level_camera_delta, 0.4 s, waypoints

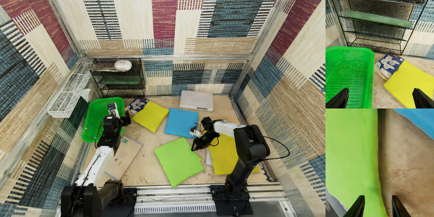R 204 862 362, -51 83 -23, 75 56 35, 40. L -260 644 491, -10 28 95, 99 -9 13, 91. Camera 890, -1 77 63, 100 1 0

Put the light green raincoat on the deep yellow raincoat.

R490515488496499503460 L500500500500500500500
